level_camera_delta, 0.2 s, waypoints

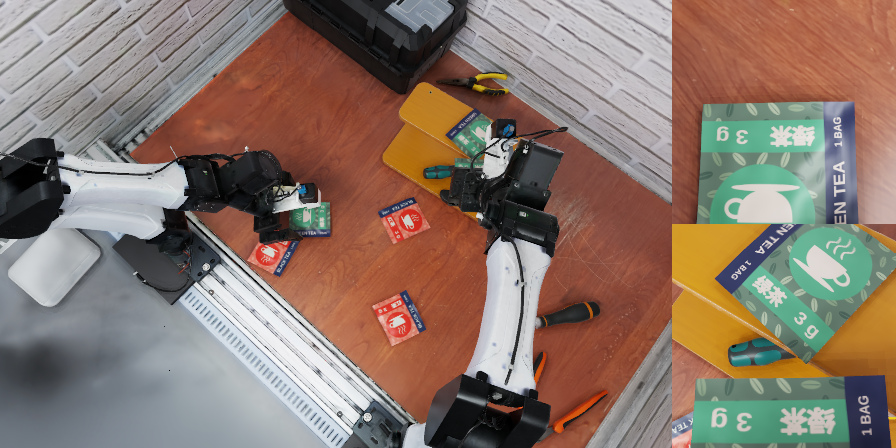R 250 761 317, 0 78 62, 100 3 -4, 77. L -85 917 300, 62 79 -2, 2 -3 -100, 88. Camera 957, 0 96 29, 100 0 0

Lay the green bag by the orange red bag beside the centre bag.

R549500524500533497494 L501500504503500499501
